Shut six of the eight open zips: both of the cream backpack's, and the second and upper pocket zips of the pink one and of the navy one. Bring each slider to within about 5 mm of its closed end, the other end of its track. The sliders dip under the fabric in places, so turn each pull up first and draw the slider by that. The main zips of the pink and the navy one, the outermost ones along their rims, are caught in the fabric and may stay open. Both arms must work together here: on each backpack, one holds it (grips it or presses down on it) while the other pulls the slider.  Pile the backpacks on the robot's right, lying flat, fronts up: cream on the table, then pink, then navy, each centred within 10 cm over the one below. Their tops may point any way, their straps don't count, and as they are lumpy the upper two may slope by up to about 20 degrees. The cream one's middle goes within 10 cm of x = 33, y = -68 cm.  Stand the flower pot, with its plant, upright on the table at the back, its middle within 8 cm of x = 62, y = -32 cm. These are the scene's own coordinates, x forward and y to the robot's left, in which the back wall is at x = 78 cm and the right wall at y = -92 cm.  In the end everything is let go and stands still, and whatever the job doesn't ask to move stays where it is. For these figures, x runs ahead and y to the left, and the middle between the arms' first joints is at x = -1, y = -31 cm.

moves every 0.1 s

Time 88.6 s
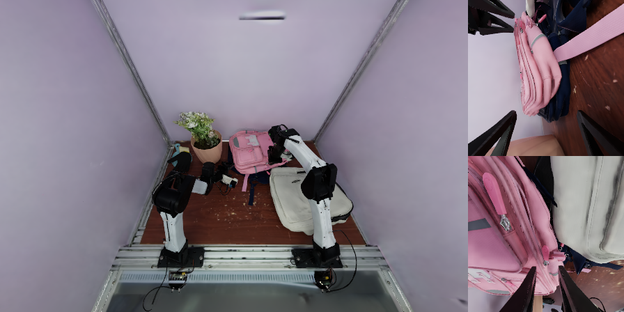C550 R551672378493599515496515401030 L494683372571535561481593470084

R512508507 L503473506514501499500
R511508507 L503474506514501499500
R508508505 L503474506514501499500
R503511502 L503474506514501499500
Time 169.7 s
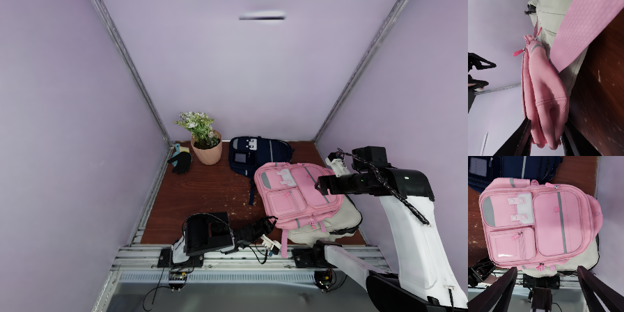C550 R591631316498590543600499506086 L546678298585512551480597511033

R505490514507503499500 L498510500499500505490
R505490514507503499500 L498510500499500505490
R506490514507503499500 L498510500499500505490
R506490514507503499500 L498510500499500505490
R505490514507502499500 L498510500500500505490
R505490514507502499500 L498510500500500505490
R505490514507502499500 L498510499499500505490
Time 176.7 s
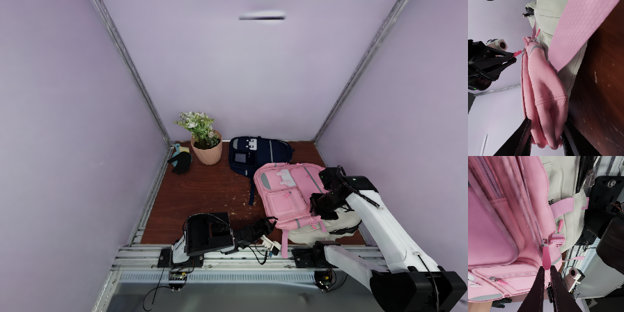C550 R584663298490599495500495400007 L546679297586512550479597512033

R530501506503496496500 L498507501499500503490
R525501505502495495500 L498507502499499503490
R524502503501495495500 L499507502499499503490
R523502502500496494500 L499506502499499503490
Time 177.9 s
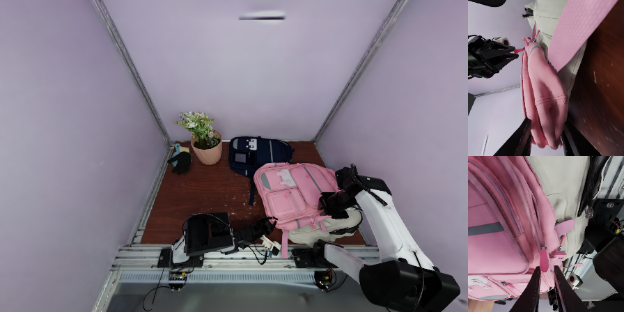C550 R594664299490599499503499400020 L546679297586513550478597512033

R502499497498500495513 L498507502498499503490
R501499498499500496507 L498507502
R502499498499501497500 L498507502499499503490
R504499499500501497500 L498507502
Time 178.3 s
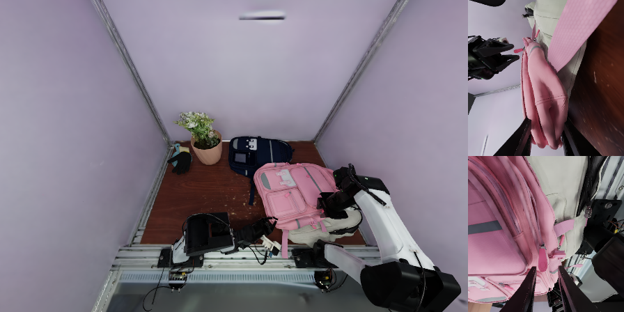C550 R593664299491600498504498400030 L546679297586513550479597512033

R504499499 L498507502
R504499499 L498507502
R503499499 L498507502
R503499499 L498507502
R503499499 L499507501
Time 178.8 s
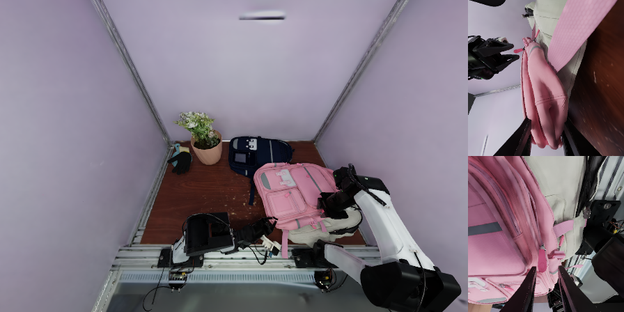C550 R593664299492600498503498400030 L546679297586513550479597512033

R502499499 L499507501
R502499499 L499506501
R502499499 L498507501
R502499499 L498507501
R502499499 L498507501
R502499499 L499506501
R502499499 L499506502
L499506501
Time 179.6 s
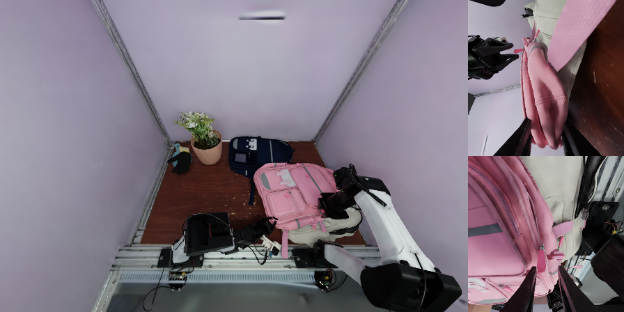C550 R594664299494600498503498400030 L546679297586513550478597512033

L499507501
L498507501
L498507501
L499507501
L499506501
L499506501
L498507501
L499507501
L499507501
L499506501
L498507501
R501501503499495505500 L499506501
R501502504498491510500 L499506501
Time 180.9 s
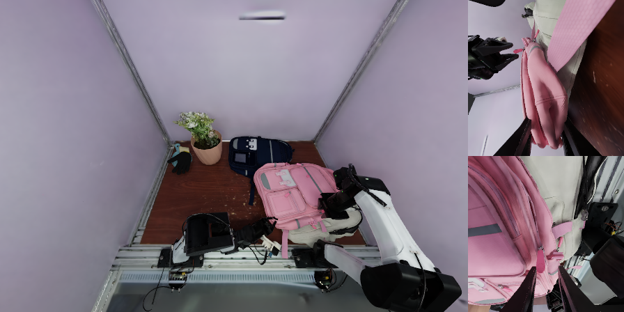C550 R594664298493600497505497400030 L546679297586513550478597512033

R501502506497487514500 L499506502
R500502508498484517500 L499507501
R498501508499482518500 L499507501
R497501508499481519500 L499506501
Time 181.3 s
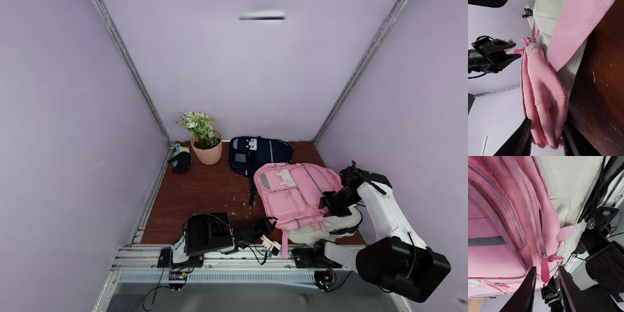C550 R596665300480598490517494402030 L546679297586513550478597512033

R496499505500485514500 L499506502
R495498503501490510500 L499506501
R495497501502494506500 L499506501
R496497501501497505500 L499506501
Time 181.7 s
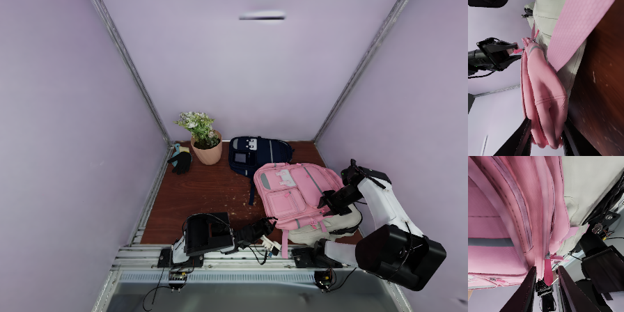C550 R596666301474596488527495404030 L546679297586513550478597512033

R497497502501499504500 L499506501
R497498502501500503500 L499506501
R497498502501500503500 L499506501
R497498502501500503500 L499506501
R497498502501500503500 L499506501
R497498502501500503500 L499506501
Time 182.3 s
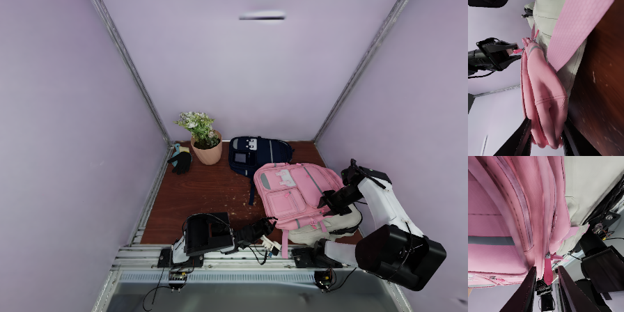C550 R596665301473596488528496404030 L546679297586513550478597512033

R497498502501500503500 L499506501
R498498501 L499506501
L499506501
L499506500
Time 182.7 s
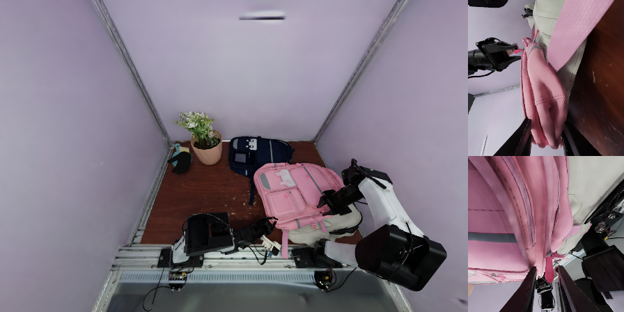C550 R595665301472595489528497404030 L546679297586513550478597512033

L499506499
L499506500
L499506500
L499506500
L499506500
L499506500
L499506500
L499506500
L499506500
L499506500
L499506499
L499506500
L499506500
R500500500500500500495 L499506500
R500500500500500500495 L499506499
R500500500500500500490 L499506500
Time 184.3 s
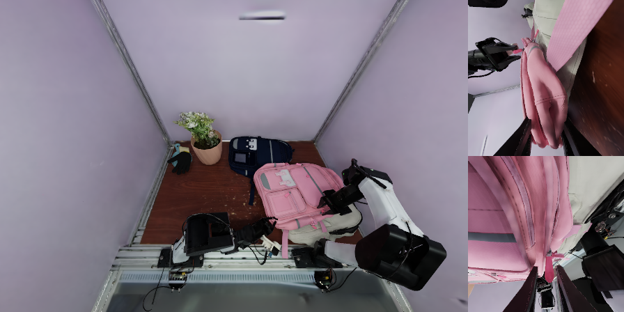C550 R595665301471595489528497404024 L546679297586513550478597512032

R500500500500500500490 L499506500
R500500501500500500493 L499506500
L499506500
L499506500
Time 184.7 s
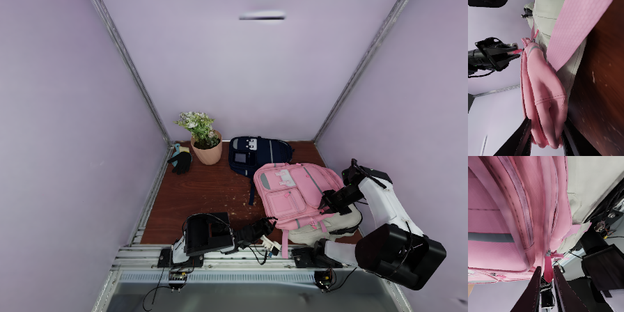C550 R595665301471595488528496404016 L546679297586513550478597512033

L499506500
L499506500
R500500501500500500495 L499506500
R500501501500500500495 L499506500
R501501501501500500494 L499506499
R501501502501500499494 L499506500
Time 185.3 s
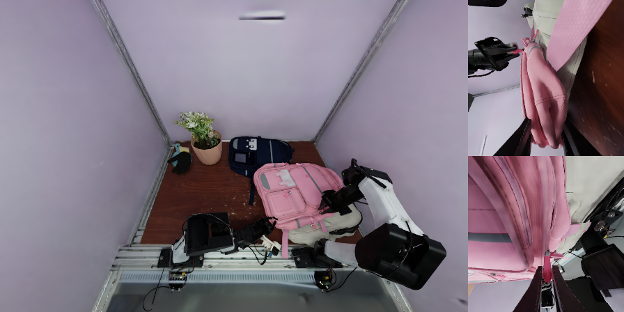C550 R595665301471595488528496404012 L546679297585513550478597511033

R501501502501500499495 L499506500
R501501502501500500495 L499506500
R501501502501500499505 L500506499
L499506499
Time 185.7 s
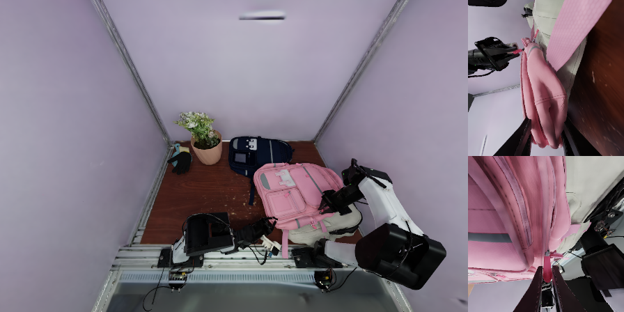C550 R595665301471595488528496404012 L546679297585513550478597511033

L499505500
R501501502 L499505500
R501501501 L499506500
R501501501 L499505500
R501501501 L499506500
R501501501 L499506500
R501501501 L499505500
R501501501 L499505500
L499506500
L499506500
L499506500
L500505499
L500505499
L499505499
L499506500
L499505500
L499505500
L499505500
L499505500
L499505500
L499505500
L499505500
L500505499
L500505499
L500505499
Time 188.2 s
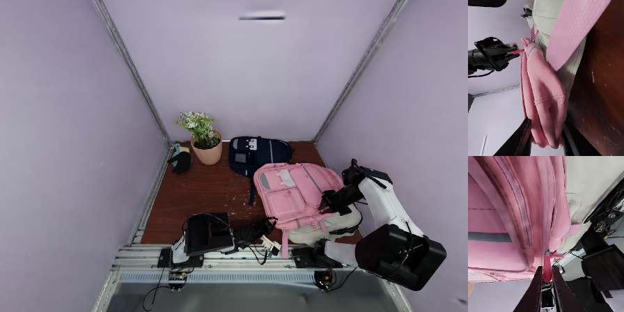C550 R595665301471595488528497404012 L546679297585514550478597511032

R505499502500495499490 L499505500
R509497504500490497490 L499505500
R519497511502481493490 L499505500
R528496518503472490490 L499505500
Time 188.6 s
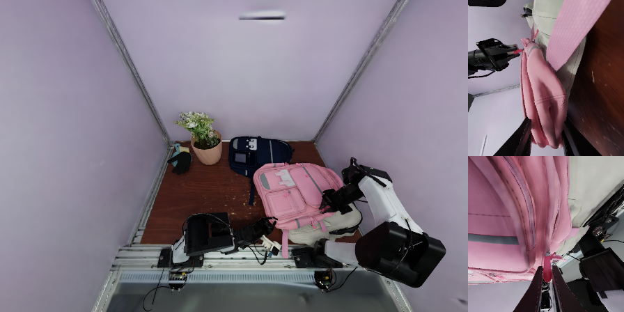C550 R597665302474596487535496406012 L546679297585514550478597511032

R532495524505466488490 L500505500
R534495527506463487490 L500505499
R533495530505461489490 L500506499
R532495534504460492490 L500506499
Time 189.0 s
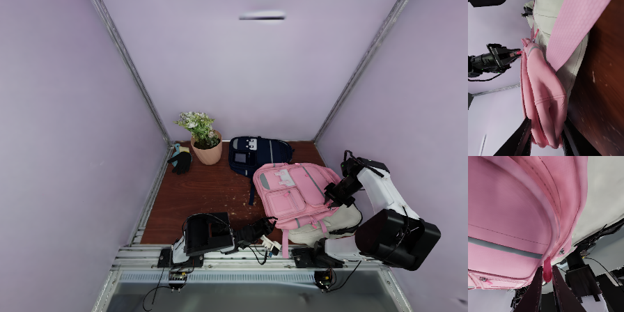C550 R605664309487598483561494421012 L546679297585513551478597510032

R529495537503459494490 L500505499
R526495539503459495490 L500506499500501503490
R522495542504459496490 L500506499500501503490
R519495544504459496490 L500506499500501503490
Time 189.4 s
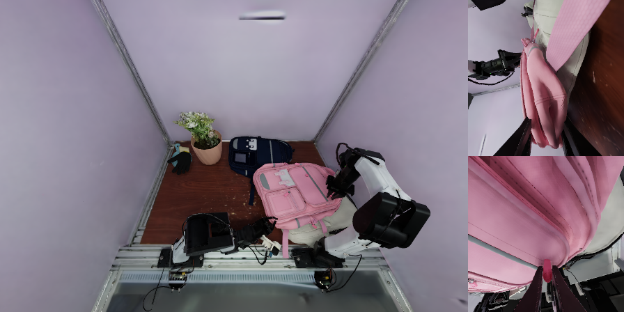C550 R613664319496598481584493446012 L546679297585513551479597510032

R514495545503460497490 L500506499500501503490
R510495546503460497490 L500506499500501503490
R505495547503460498490 L500506499500501503490
R501496547503460498490 L500506498500501503490
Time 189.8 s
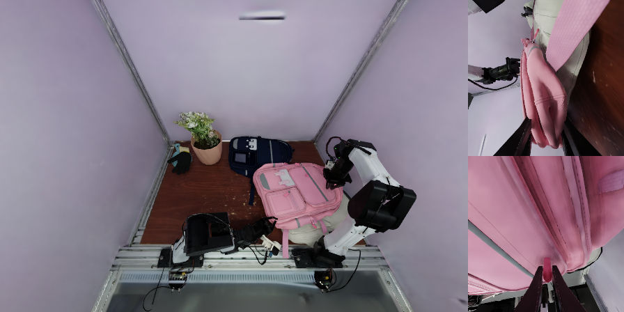C550 R616663331505598482597491479012 L546679297585513551479597510032

R497496546503461499490 L500506498500501503490
R493496545503461499490 L500506499500501503490
R489496544502461500490 L499506499500501503490
R485497544502461500490 L499506499500501503490
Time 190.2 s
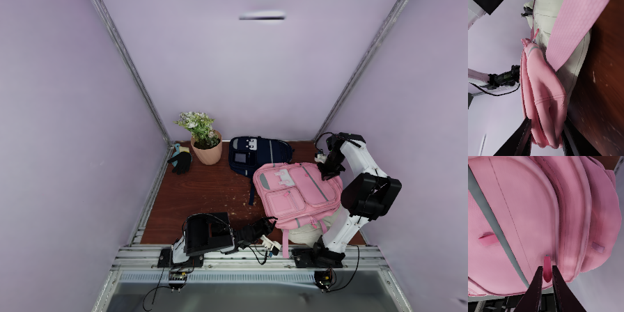C550 R615663344511598487599490513012 L546679297585513551479597510032

R481497542504461501490 L500506499500501503490
R478497540507461503490 L500506499500501503490
R475498537510460505490 L500506498
R471499536512458507490 L500506499
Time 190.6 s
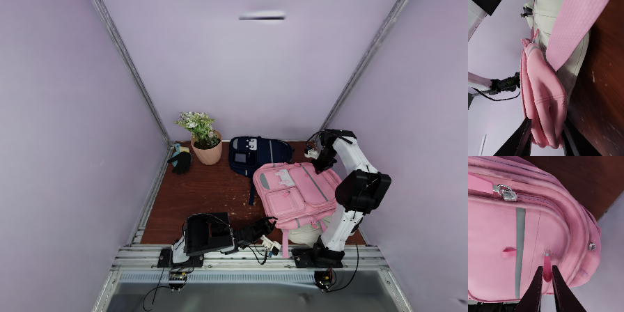C550 R611663354513599496589490544012 L546679297585514551478597511032

R467499535513457510490 L500505499
R464499533513456512490 L500505499
R461499529513456514490 L500505499
R458500527512456515490 L500505499
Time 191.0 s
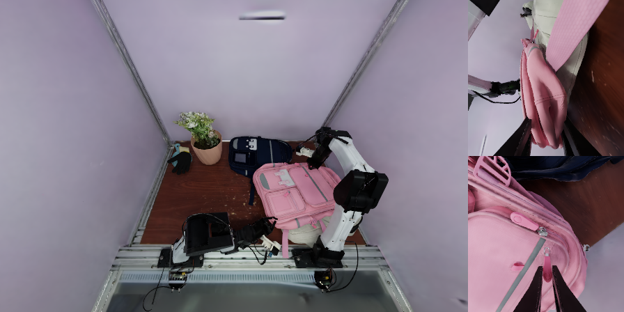C550 R603664363503599510570491571012 L546679297585514551478597511032

R456500523511455517490 L500505499
R453500520509455518490 L500505499
R450501517508454519490 L500505499
R448501513506453520490 L500505499
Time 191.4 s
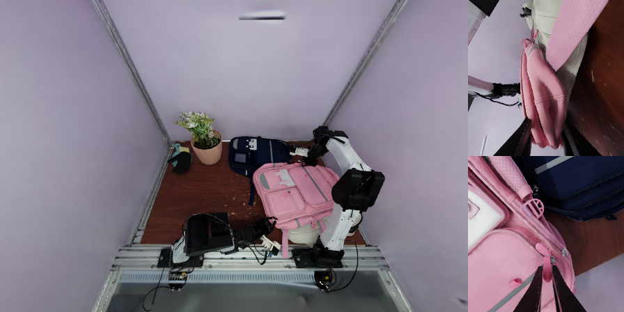C550 R594665369486598516543492590012 L546679297585514551478597511032

R446501509504453519490 L500505499
R445501504502454517490 L500505499
R445501499500456513490 L500505499
R445500495499457510490 L500505499
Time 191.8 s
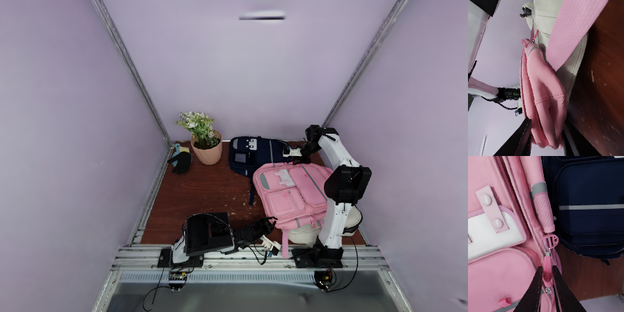C550 R581666371471595508507494600012 L546679297585514551478597511032

R452500492500463508490 L500505499
R460500490501468508490 L500505499
R471499491501478508490 L500505499
R474499493501482508490 L500504499
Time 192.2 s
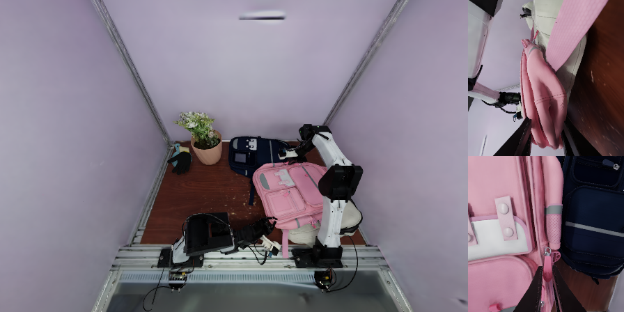C550 R576666371470595504488492599012 L546680297585514550477597511032

R474500493500484508490 L500504499
R474500493499486508490 L500504499
R474500493499487508490 L500504499
R474500493499488508490 L500504499
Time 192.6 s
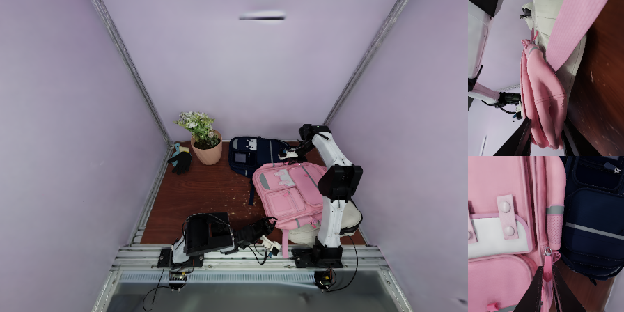C550 R576666371470595504486492599012 L546680297585514550477597511032

R474500493499488508490 L500504499
R475500493498488508490 L500504500
R475500493498489508490 L500504500
R475500493498489508490 L500504500
R475500493498489508490 L500504500
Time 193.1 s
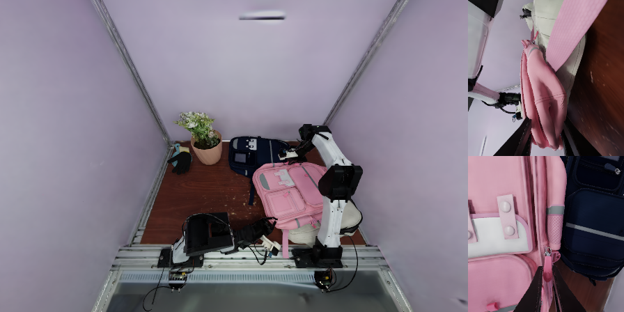C550 R576666371470595504485491598012 L546680297585514550477597511032

R475500493498489508490 L500504500
R475500493498489508490 L500504500
R475500493498489508490 L500504500
R475500493498489508490 L500504500
R476500493498490508490 L500504500
R477500493498492508490 L499504500
